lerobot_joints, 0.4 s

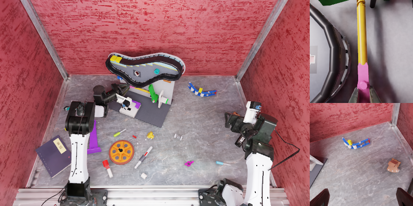R joints -24 52 42 -23 -24 0, 301 -375 231, 87 3 -49, -9 -97 -21, 91. L joints -3 142 81 60 48 89, 578 148 103, 61 -79 -1, -1 0 -100, 14. Camera -132 21 962, 57 -3 -82, -1 -100 3
{"right_j1.pos": -24.3, "right_j2.pos": 51.6, "right_j3.pos": 41.9, "right_j4.pos": -22.9, "right_j5.pos": -23.6, "right_j6.pos": 0.0, "right_grip.pos": 100, "left_j1.pos": -2.6, "left_j2.pos": 142.0, "left_j3.pos": 81.4, "left_j4.pos": 60.2, "left_j5.pos": 48.4, "left_j6.pos": 89.3, "left_grip.pos": 16}

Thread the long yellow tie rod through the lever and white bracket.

{"right_j1.pos": -24.3, "right_j2.pos": 51.6, "right_j3.pos": 41.9, "right_j4.pos": -22.9, "right_j5.pos": -23.6, "right_j6.pos": 0.0, "right_grip.pos": 100, "left_j1.pos": -3.4, "left_j2.pos": 141.3, "left_j3.pos": 80.7, "left_j4.pos": 60.7, "left_j5.pos": 47.6, "left_j6.pos": 89.3, "left_grip.pos": 0}
